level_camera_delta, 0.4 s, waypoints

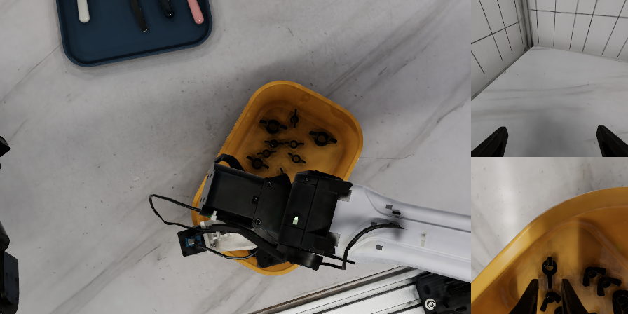R 22 745 18, -20 98 -4, -24 -1 97, 26. L -395 673 131, -57 32 76, 79 -3 61, 92. Camera 772, -1 99 15, 100 1 0

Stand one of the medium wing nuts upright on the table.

R501497500499500500474 L500500500
